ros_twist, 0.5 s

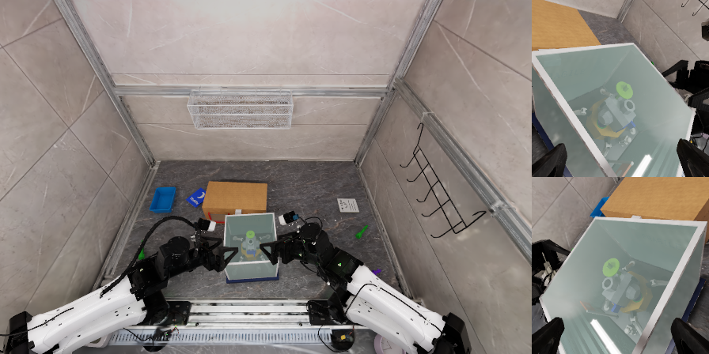R 178 -80 196, 45 75 -49, 55 -66 -51, 95. L 167 77 193, 51 -76 -41, -55 -65 52, 95. Camera -131 -48 905, 65 -1 -76, 0 -100 1

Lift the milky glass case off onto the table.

right_twist: {linear: {x: -0.001, y: 0.018, z: -0.011}, angular: {x: -0.01, y: 0.02, z: 0.00}}
right_gripper: {position: 0.095}
left_twist: {linear: {x: -0.001, y: -0.019, z: -0.007}, angular: {x: 0.00, y: 0.00, z: 0.00}}
left_gripper: {position: 0.095}
